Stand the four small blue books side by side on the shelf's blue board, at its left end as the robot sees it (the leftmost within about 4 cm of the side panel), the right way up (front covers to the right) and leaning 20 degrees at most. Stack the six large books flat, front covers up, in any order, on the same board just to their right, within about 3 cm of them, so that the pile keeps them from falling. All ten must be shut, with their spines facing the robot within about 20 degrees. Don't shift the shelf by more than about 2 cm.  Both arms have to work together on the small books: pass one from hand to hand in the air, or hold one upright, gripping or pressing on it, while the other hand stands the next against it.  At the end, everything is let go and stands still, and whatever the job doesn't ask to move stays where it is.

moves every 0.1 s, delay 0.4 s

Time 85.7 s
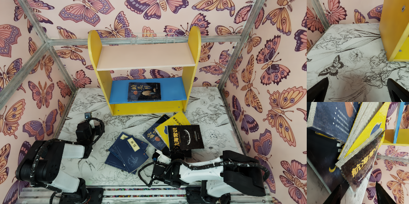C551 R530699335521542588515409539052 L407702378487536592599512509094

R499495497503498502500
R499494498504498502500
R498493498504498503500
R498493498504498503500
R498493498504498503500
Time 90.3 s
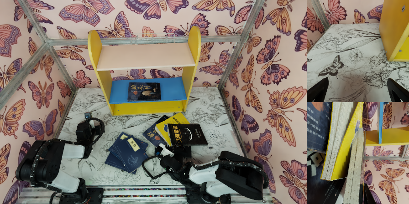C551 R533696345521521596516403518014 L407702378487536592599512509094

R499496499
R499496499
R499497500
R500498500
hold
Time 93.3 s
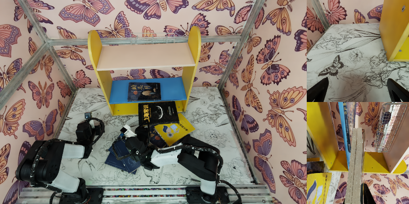C551 R486668361526501596496400502014 L407702378487536592599512509094

R477495509502499503490
R478496508502498503490
R480497507501498503490
R482498507501498503490
R482498506501498502490
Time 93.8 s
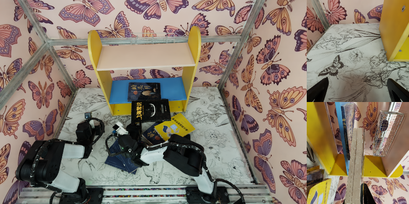C551 R478669365528499596497400500014 L407702378487536592599512509094

R483500506
R482501506501498501490
R484499505
R486497504501497501490
R489496503501497501490
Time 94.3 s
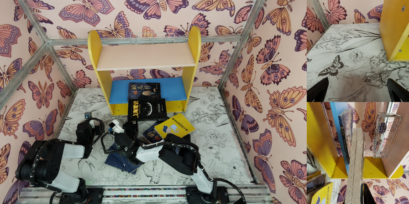C551 R474668366529499596500400499014 L407702378487536592599512509094

R490496503
R491496503
R490496503
R492497503
R493499502
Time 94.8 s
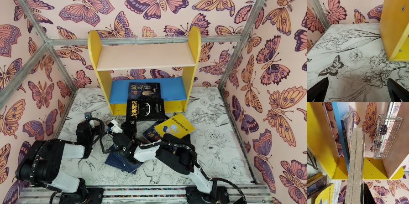C551 R472669367529498596500400498014 L407702378487536592599512509094

R495500501
R497500501
R498499501
hold
hold
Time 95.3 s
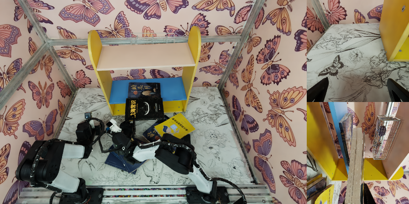C551 R471668367528498596501400498014 L407702378487536592599512509094

hold
hold
hold
R497502514500499499490
R492503529500496499490
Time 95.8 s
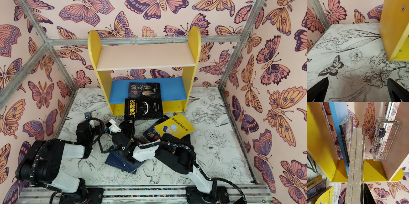C551 R470668367527498596501400498014 L407702378487536592599512509094

R490505537500495498490
R495508544499497497490
R499510547499499497490
R499508539
R499507540
R501505541499500500490
R501503537
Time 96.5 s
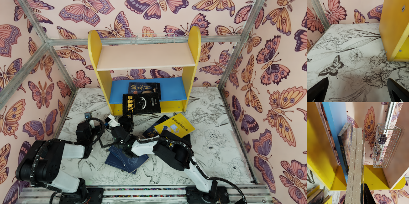C551 R466669379524497597500400497014 L407702378487536592599512509094

R505506536500503502490
R507508535501504502490
R505514525500503501490
R506518515
R506512507
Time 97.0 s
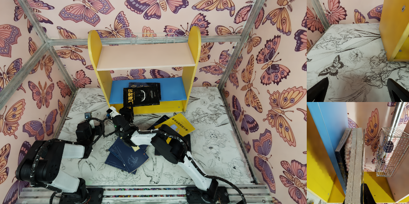C551 R466671394524498597500400498014 L407702378487536592599512509094

R505504504
R505501503501502502528
R505501503501502502528
R506501503500502502522
R505503502
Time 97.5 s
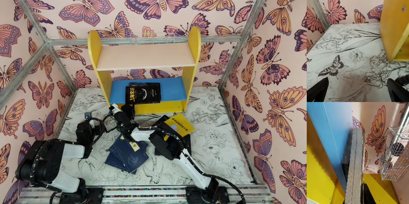C551 R466676400526498597499400498014 L407702378487536592599512509094

R504504501
R504504501
R506504493499503499500
R507503486499503499500
R508503480500503499500
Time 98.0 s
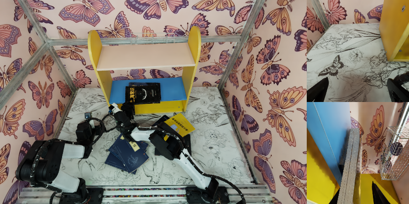C551 R466675400526497597501400497041 L407702378487536592599512509094

R508500482
R503492481
R499486481
R498486480501499501500
R498486480
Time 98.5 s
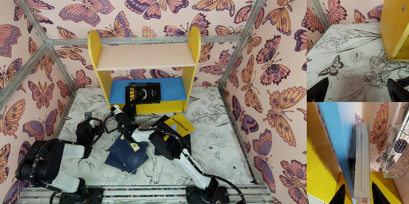C551 R469680398529499596499400499041 L407702378487536592599512509094

R498487480
R498487481500498501500
R499487484
R499487487
R499487489
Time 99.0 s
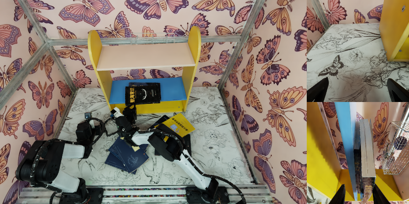C551 R468680394528498596500400498041 L407702378487536592599512509094

R500487491
R500487491
R500487491
R500488493
R500492495
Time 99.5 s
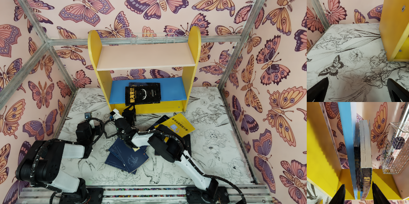C551 R468679393527498596500400498041 L407702378487536592599512509094

R501498498
R501503500
R500504501
R500503501
R500502501
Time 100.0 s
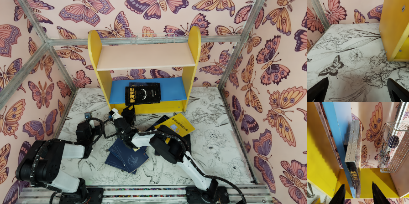C551 R468675390527498596502400497041 L407702378487536592599512509094

R500502501
R500502501
R500502501
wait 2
R503503502499495501468
R507504503498489502468
R514504504497487501484
R518495506497488503500
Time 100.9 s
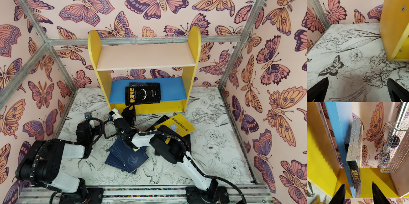C551 R468676390527498596501400498041 L407702378487536592599512509094

R526489507498492504500
R531489505498496503500
R520493504499496501500
R506495503499496501500
R497497510500496501500
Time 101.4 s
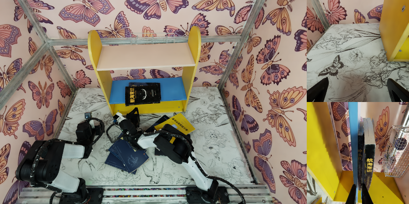C551 R475679390516503599499400504009 L407702378487536592599512509094

R497497515
R497495520
R498494525
R496496525
R495503523
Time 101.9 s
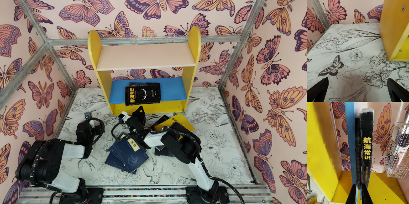C551 R479679391513506599499400506009 L407702378487536592599512509094

R496508520
R497508516
R498507514
R499507515499501499500
R500506517
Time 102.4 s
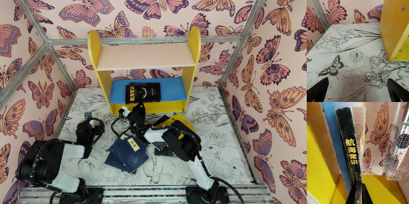C551 R479675398513505599502400504009 L407702378487536592599512509094

R500506518
R501506515
R500506512
R500507510
R499507509
